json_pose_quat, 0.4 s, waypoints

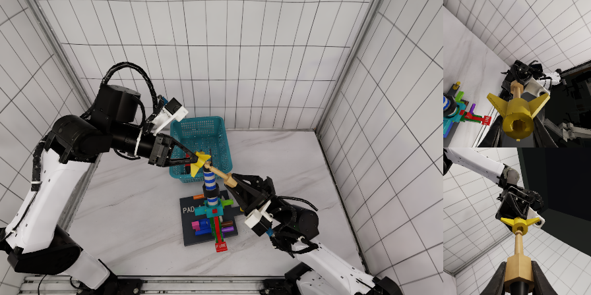R 175 -89 404, 21 81 55, 25 -59 77, 25. L 199 9 469, -4 -91 -41, -69 -27 67, 29. Camera -123 -60 886, 65 0 -76, 0 -100 0
{"right": {"position": [0.175, -0.089, 0.404], "rotation": [0.066, -0.156, -0.449, -0.877], "gripper": 0.025}, "left": {"position": [0.199, 0.009, 0.469], "rotation": [0.512, 0.774, -0.323, 0.185], "gripper": 0.029}}

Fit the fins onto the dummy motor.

{"right": {"position": [0.175, -0.089, 0.403], "gripper": 0.014}, "left": {"position": [0.199, 0.009, 0.467], "rotation": [0.512, 0.774, -0.323, 0.186], "gripper": 0.018}}
